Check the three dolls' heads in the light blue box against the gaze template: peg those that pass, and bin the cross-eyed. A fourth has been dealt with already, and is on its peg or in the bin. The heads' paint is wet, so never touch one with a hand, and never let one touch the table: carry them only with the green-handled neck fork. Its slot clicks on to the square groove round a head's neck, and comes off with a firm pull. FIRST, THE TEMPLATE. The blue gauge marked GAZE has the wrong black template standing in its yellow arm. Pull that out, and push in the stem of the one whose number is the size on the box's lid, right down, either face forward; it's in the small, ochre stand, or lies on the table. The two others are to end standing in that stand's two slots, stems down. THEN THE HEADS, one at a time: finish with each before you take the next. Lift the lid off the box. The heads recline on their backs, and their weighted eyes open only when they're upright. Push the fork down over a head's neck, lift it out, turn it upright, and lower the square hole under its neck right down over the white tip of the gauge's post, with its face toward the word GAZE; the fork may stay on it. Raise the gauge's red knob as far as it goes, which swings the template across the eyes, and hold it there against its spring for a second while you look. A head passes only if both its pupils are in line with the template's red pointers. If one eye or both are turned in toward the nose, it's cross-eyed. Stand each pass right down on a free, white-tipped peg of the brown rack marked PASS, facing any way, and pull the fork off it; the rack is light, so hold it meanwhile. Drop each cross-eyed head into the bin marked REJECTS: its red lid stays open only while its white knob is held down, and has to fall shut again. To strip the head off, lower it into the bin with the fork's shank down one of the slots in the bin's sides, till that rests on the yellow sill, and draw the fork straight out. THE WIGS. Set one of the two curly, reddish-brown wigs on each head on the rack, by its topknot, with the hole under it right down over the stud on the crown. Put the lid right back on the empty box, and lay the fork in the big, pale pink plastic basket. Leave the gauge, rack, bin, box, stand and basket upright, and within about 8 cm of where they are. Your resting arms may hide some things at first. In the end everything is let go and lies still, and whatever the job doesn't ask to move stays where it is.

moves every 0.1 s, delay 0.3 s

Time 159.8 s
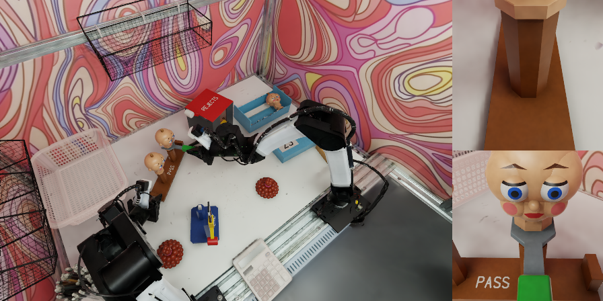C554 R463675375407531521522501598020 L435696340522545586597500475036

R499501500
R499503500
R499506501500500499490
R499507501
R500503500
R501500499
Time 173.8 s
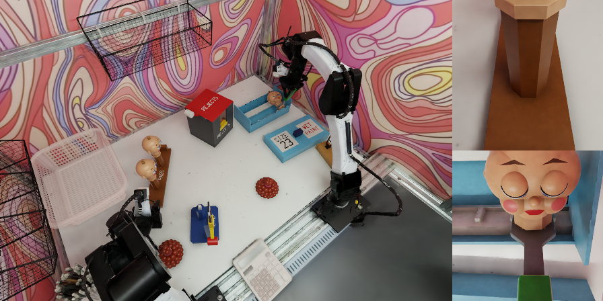C554 R566671442496600501584503554020 L434696333500545589600500500036

hold
R498497500501499501490
R497493499502499502490
R493484494503498505490
R489476489504497507490
R479466480505494511490
R469460474507491514490
R456456465509487519490
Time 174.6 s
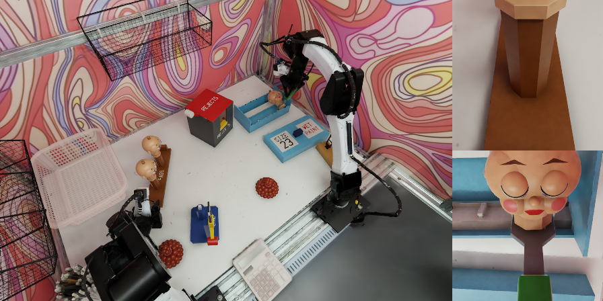C554 R566668439495600501584503554020 L434696333500545589600500500036

R447455460512485522490
R442457456515484525490
R440459456517484527490
R439463455518484528490
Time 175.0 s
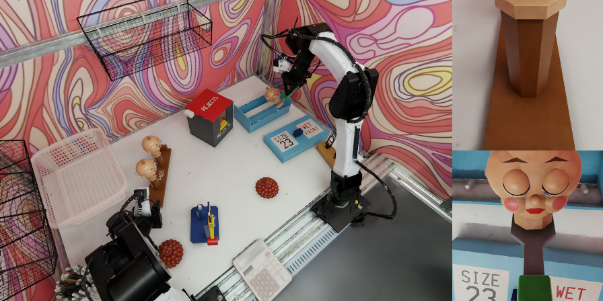C554 R561657428486599505579509560020 L434696333500545589600500500036

R438465456518486529490
R437469455518487530490
R435469455518487531490
R434469454519488532490
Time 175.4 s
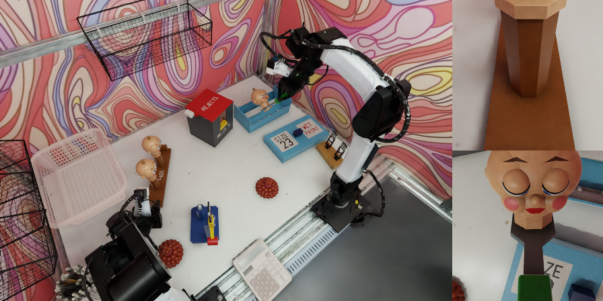C554 R546644404462592513564516576020 L434696333500545589600500500036

R433468454519488533490
R432468452519489535490
R433468451519490536490
R435469449519490537490
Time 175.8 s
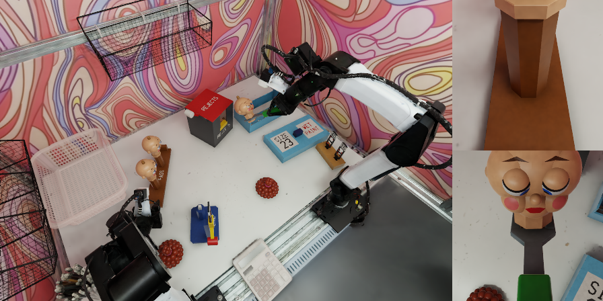C554 R532640381441579516546517587020 L434696333500545589600500500036

R436468448518490538490
R439469448516490538490
R442469447514491538490
R447473449512491537490
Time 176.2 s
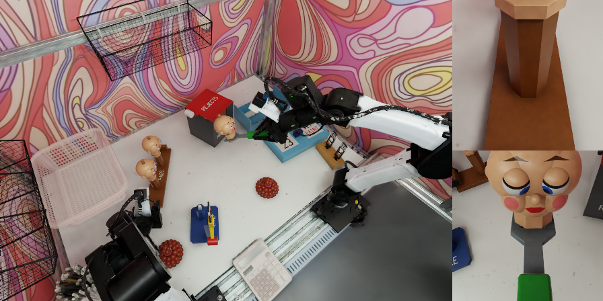C554 R518642357422561511524514596020 L434696333500545589600500500036

R452474449510491536490
R457481454507492532490
R461487457506492529490
R469493467504494525490
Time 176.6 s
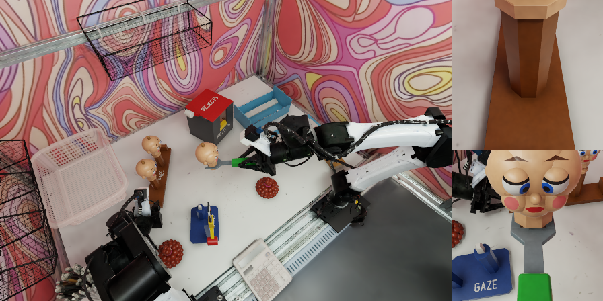C554 R507646338411546503507507600020 L434696333500545589600500500036

R474497474502495522490
R480500485501497519490
R484503491500499517490
R488507495500500514490
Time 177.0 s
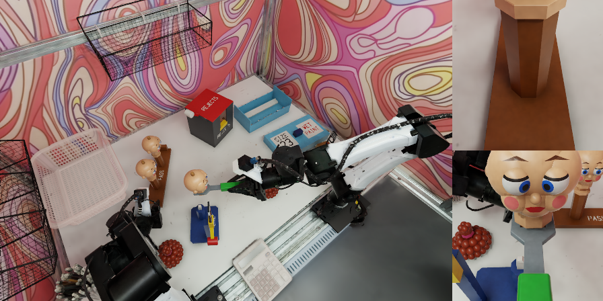C554 R500655324407536494495502600020 L434696333500545589600500500036

R490510497500500512490
R492508497500499509490
R493506498500499507490
R492494498500499509490
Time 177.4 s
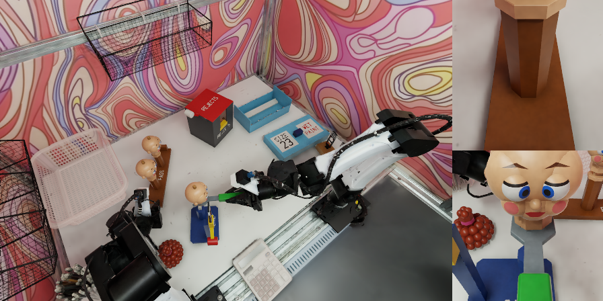C554 R499666322407535493493501600020 L434696333500545589600500500036

R492492498500499508490
R493491498500499508490
R493491497500499507490
R493491497500499507490
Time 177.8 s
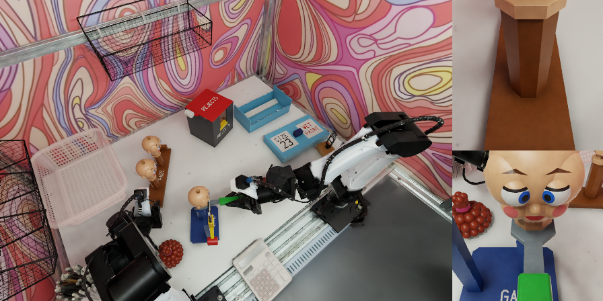C554 R499672322407536493493501600020 L434696333500545589600500500036

R493491498500499507490
R494491498500500507490
R495490498500500506490
R496489499499500506490
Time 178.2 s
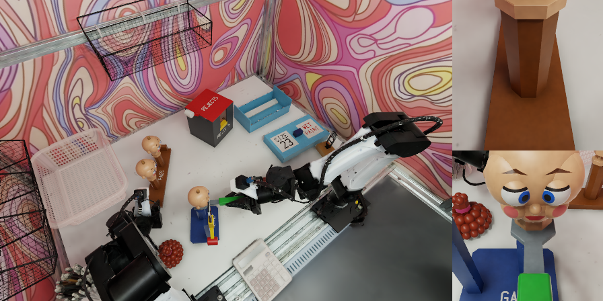C554 R498672321407535493493500600020 L434696333500545589600500500036

R497489499499500505490
R497490499499500505490
R498493499500500503490
R499495499
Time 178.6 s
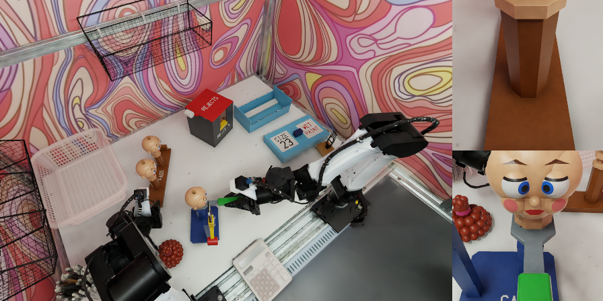C554 R498671321406533493493500600020 L434696333500545589600500500036

hold
hold
hold
hold
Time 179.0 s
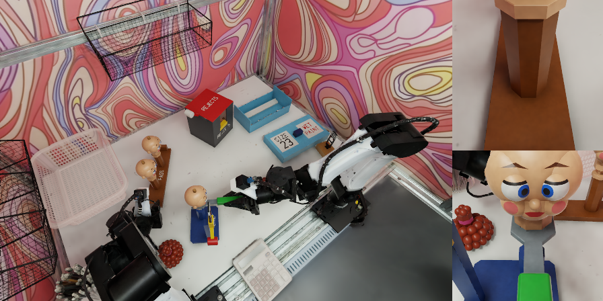C554 R497670321405530493493500600020 L434696333500545589600500500036

R500500500
R500501500
R499504500499500499490
R499507499499500498490
R499510499499500497490
R499511499499500497490
R500509500
R500507500
R500504499
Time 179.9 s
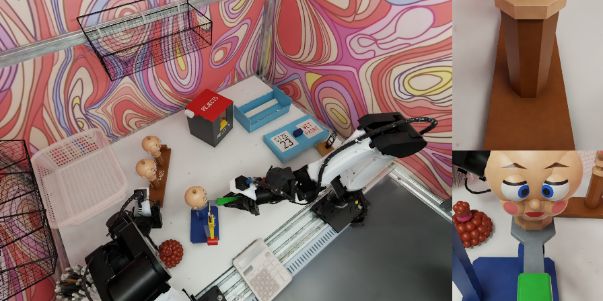C554 R497672321406532493493500600020 L434696333500545589600500500036

R500503500
R500503500
R500504500
R500503500
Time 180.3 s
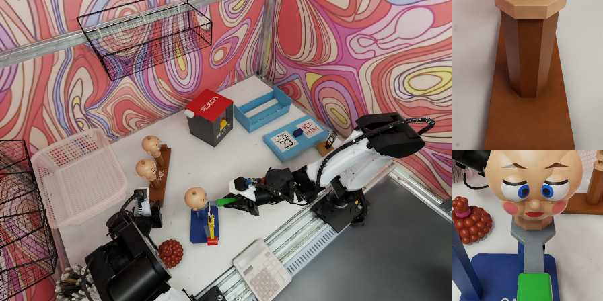C554 R497672321406533493493500600020 L434696333500545589600500500036

R500503500
R501502500
R501502500
R501502500
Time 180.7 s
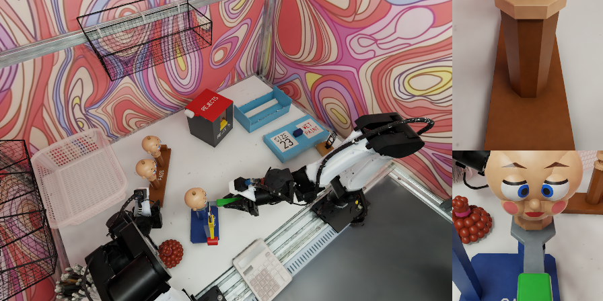C554 R497673321406533493493500600020 L434696333500545589600500500036

hold
hold
hold
R500502500500500499490
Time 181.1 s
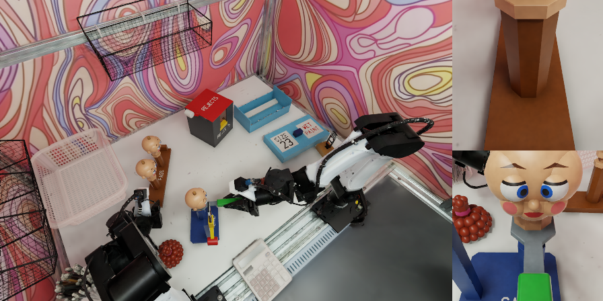C554 R497673321406533493493501600020 L434696333500545589600500500036

R499503500
R499507500501500498490
R499511500501500497490
R500512500501500496490
R501514500501500495490
R502514500501500495490
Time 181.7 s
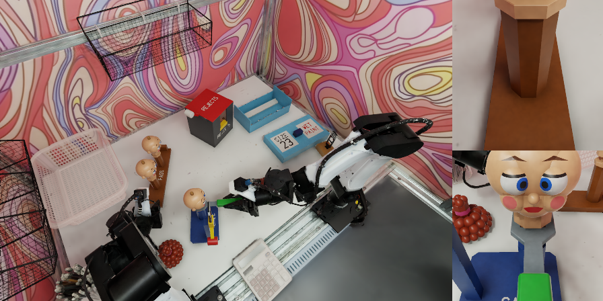C554 R497674321406532493493501600020 L434696333500545589600500500036

R502514500501500495490
R503514501501500494537
R503514501501500494537
R503514501501500494528
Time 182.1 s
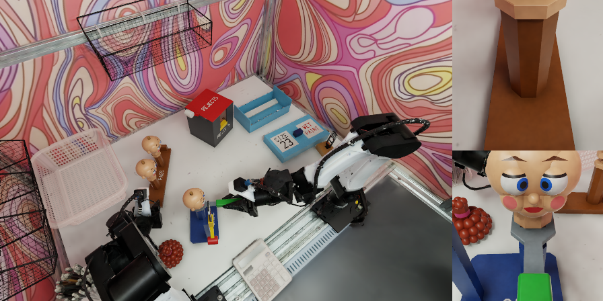C554 R496674321405532493493501600020 L434696333500545589600500500036

R503513500501500495500
R503510500501500495500
R502507500501500496500
R503501502497502496500
